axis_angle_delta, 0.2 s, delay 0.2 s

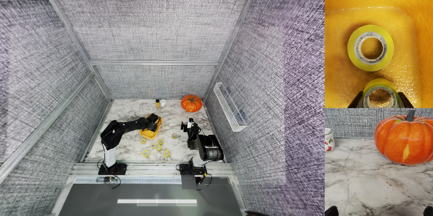R 362 -307 98, 97 1 -24, 1 -100 3, 93. L 342 14 30, 36 -17 -92, -43 -90 0, 39. Camera -123 -70 878, 65 0 -76, 0 -100 0

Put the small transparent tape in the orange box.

right position: 0.0 0.0 0.0
left position: 0.1 -0.1 0.2; rotation: -0.37 -0.93 -0.06 0.4; gripper: 2.9
